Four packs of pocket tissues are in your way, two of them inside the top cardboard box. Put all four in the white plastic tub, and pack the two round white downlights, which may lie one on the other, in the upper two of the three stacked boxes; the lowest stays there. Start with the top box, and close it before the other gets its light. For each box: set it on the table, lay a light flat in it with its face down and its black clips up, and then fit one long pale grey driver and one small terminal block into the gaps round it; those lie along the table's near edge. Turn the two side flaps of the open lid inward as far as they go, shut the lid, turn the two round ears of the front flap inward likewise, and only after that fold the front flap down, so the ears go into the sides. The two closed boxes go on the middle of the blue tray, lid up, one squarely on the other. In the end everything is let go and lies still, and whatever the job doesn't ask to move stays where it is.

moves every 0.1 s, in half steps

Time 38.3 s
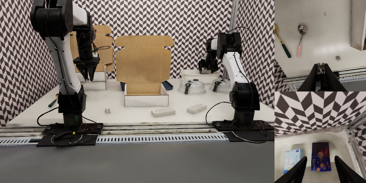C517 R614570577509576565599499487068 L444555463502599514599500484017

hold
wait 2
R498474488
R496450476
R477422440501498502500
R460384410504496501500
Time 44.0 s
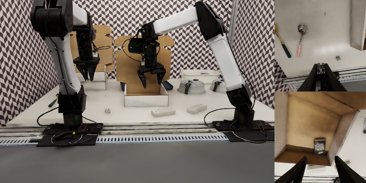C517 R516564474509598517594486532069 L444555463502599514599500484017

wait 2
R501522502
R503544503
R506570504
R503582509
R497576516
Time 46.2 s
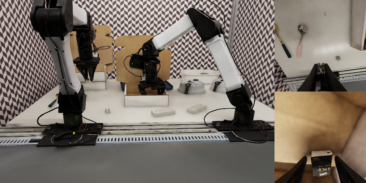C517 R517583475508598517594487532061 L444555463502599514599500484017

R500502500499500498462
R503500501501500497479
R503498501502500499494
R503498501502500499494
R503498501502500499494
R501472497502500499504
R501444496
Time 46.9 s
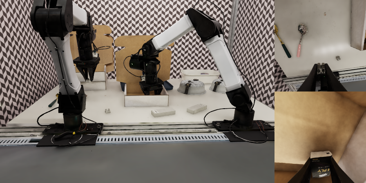C517 R517583475508598517594487532038 L444555463502599514599500484017

R516396492507502502500
R528354495513504508500
R571340496529508515500
R603338502540512524500
R637364509550518527500
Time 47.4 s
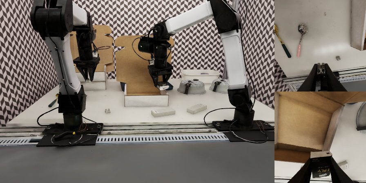C517 R529561473505596526595488528038 L444555463502599514599500484017

R644390524552518528500
R627406555552516526500
R613406581551514525500
R588412618543510521500
R573422636535506515500
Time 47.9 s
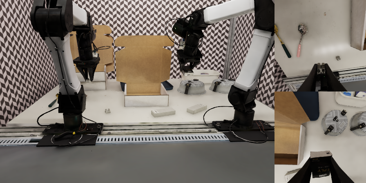C517 R559546484502588548599493509037 L444555463502599514599500484017

R550432650525500512500
R530428663521494512500
R519428669520492510500
R518428667519492510500
R523432662518492509500
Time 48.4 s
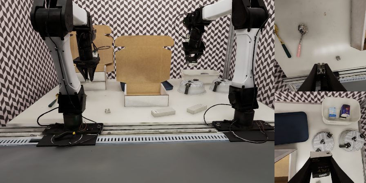C517 R571539516504585553600494503037 L444555463502599514599500484017

R528434658515494507500
R536454651513496508500
R541474647511496507500
R549510633511496507500
R551534626511496507500
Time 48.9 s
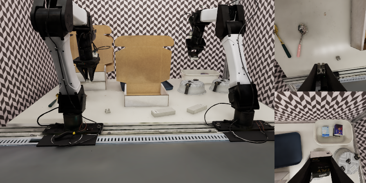C517 R582539548505583556600495499037 L444555463502599514599500484017

R551558616513496508500
R550564618518496509500
R540560613522494509500
R531550614526494508500
R515534603528494507500
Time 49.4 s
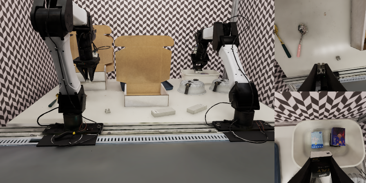C517 R596562565505584553600496497037 L444555463502599514599500484017

R501522593528494507500
R490502574525492506500
R487486560524494507500
R486468545521494505500
R487458536521494505500
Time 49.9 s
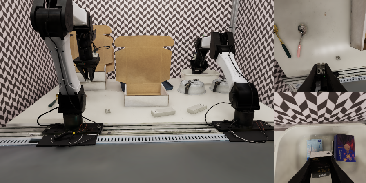C517 R596571573504583556600497497037 L444555463502599514599500484017

R487456530519496506500
R488460525517496507500
R490460525517496505500
R490460525517496505500
R491462522515496505500
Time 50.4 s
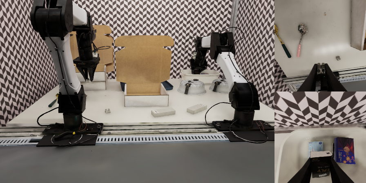C517 R596569574503581559600498498037 L444555463502599514599500484017

R493468517512498504500
R495480510507498502500
R499490503
R500494500
R500496500
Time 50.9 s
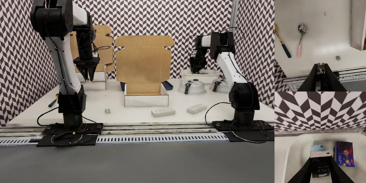C517 R595567576501578562600500499037 L444555463502599514599500484017

R502496499
hold
R501504496
R501504496
R501504496
R501504496
R501504496
R501504496
R501504496
R501504496
R501504496
R501504497
hold
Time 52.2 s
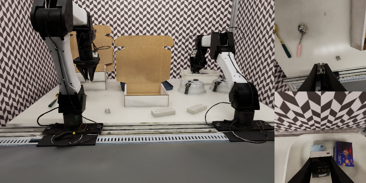C517 R595566576501578562600500499037 L444555463502599514599500484017

hold
hold
hold
R500498500500500500528
R500498500503500501528
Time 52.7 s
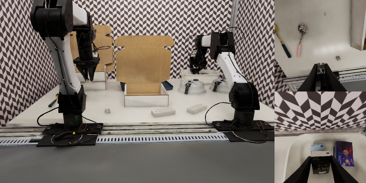C517 R595566576501578562600499500055 L444555463502599514599500484017

R500498500503500501518
hold
R500480506
R501474508506500500500
R500454489504502501500
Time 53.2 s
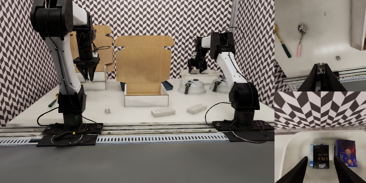C517 R595569575501580561600499500064 L444555463502599514599500484017

R501434472504504501500
R511424422498524505489
R519426385492544507489
R530452356485568512494
R538474349481586513500
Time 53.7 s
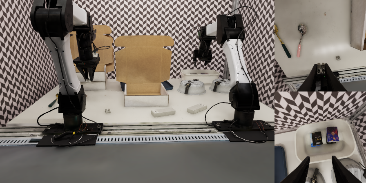C517 R598553557509581558598503480054 L444555463502599514599500484017

R544506336473594514500
R543528326465598516500
R540536323463594515500
R540534323464592513500
R536550354468574507500
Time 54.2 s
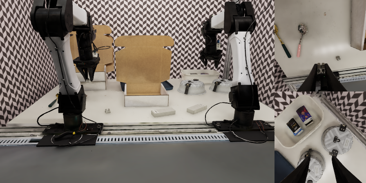C517 R605552528525590536574507433054 L444555463502599514599500484017

R530564381472560504500
R522570424477540502500
R520566453482526498500
R515542471488516496500
R513528483492510494500
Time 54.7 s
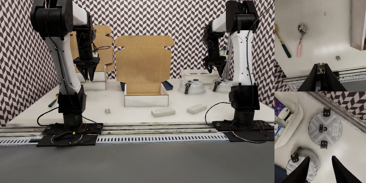C517 R607559517527593524559504420054 L444555463502599514599500484017

R510520486492506494500
R512520485492506494500
R511520483489506493500
R510520481489504493500
R509520484490504495500
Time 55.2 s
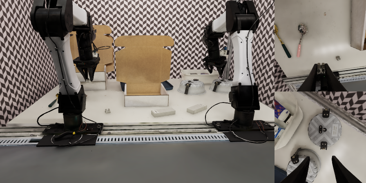C517 R608559518529593525558504419054 L444555463502599514599500484017

R505520483490502495500
R502516489491502499500
R502512493493500498500
R499512496
R498508501
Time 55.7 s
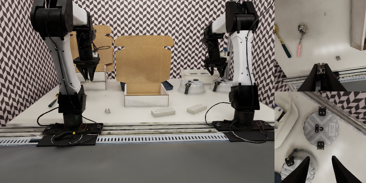C517 R609561515531593520557499418054 L444555463502599514599500484017

hold
hold
hold
R499498503
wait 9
R499522503503506501500
R499548504503510501500
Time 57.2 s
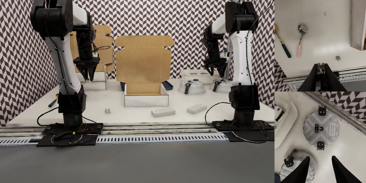C517 R609563516531593520557499418054 L444555463502599514599500484017

R501576504501510502500
R505592502498510501500
R509574507500508500500
R512548515504506499500
R512520515508504499500
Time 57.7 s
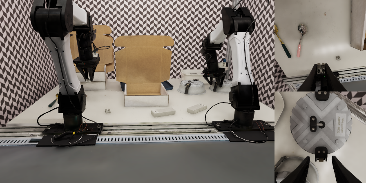C517 R609576516531594517555497416054 L444555463502599514599500484017

R512510509506504500500
R509508501
R508506497
R505506496
R504506494
